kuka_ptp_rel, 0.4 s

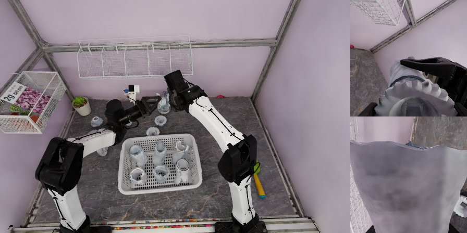R joints 31 117 122 -51 15 102, 490 -63 274, 71 12 -70, -68 -17 -72, 55. L joints -20 109 68 49 41 -65, 460 15 289, 47 -88 10, -48 -16 86, 70. Camera -116 -50 876, 64 -1 -77, -3 -100 -1

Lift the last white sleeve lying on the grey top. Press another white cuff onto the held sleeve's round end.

R: PTP_REL {A1 0.00, A2 0.00, A3 0.00, A4 -0.07, A5 0.00, A6 0.00}
R: GRIP(14.4)
L: PTP_REL {A1 0.03, A2 0.58, A3 -0.24, A4 0.80, A5 0.04, A6 -0.02}
L: GRIP(29.0)
